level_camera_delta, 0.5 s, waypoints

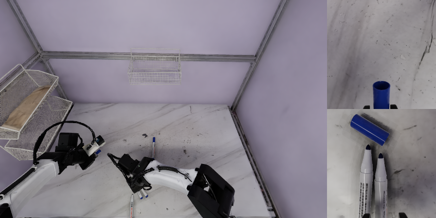R -95 786 266, -16 97 18, 77 0 63, 23. L -319 733 374, 22 83 51, 68 24 -69, 12. Camera 823, 2 73 68, 100 -2 0

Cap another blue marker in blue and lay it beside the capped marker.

R502517501500500500499 L500500500500500500488
